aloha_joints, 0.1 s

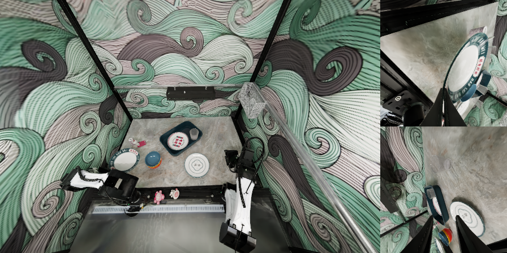R joints -23 36 41 -51 -28 64, 212 -307 202, 75 19 -63, -62 -15 -77, 41. L joints 81 63 50 -78 32 10, 113 433 149, 54 -12 -83, 78 -31 55, 4. Camera -135 -70 894, 65 0 -76, -1 -100 -1
[1.417, 1.101, 0.868, -1.359, 0.562, 0.179, 0.05, -0.405, 0.625, 0.714, -0.898, -0.483, 1.113, 0.44]

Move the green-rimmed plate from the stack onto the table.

[1.436, 1.134, 0.820, -1.400, 0.604, 0.184, 0.00, -0.405, 0.625, 0.714, -0.898, -0.483, 1.113, 0.44]
